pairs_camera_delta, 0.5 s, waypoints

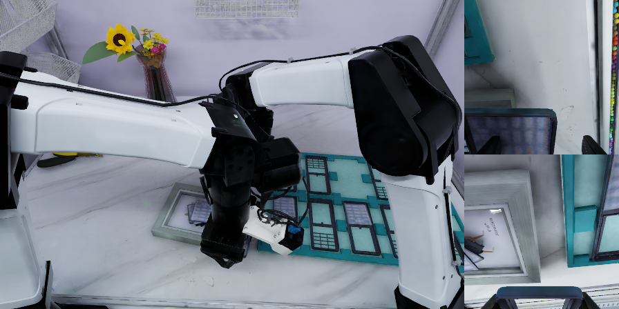R 31 99 597, -7 91 41, 96 18 -23, 53. L -2 164 523, 0 75 66, -27 64 -72, 60. Camera 558, -2 -73 -68

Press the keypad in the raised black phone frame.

R: position x=+1 y=-3 z=+0 rotation rx=+0.6 ry=+0.1 rz=-0.2 grip=-13 | L: position x=+1 y=-9 z=-12 rotation rx=+0.0 ry=+0.7 rz=+0.1
